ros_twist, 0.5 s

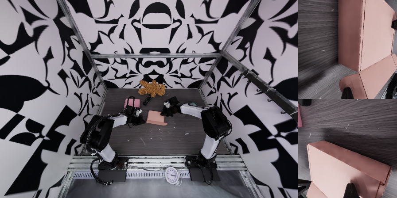R 366 -61 54, 16 58 -80, -4 -80 -60, 0. L 294 98 44, 13 -71 -69, -10 -70 70, 0. Camera -48 65 802, 62 -1 -78, -1 -100 0

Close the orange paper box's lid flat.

right_twist: {linear: {x: 0.000, y: 0.000, z: 0.000}, angular: {x: 0.00, y: 0.00, z: 0.00}}
right_gripper: {position: 0.000}
left_twist: {linear: {x: -0.002, y: -0.002, z: -0.002}, angular: {x: 0.00, y: 0.00, z: 0.00}}
left_gripper: {position: 0.000}
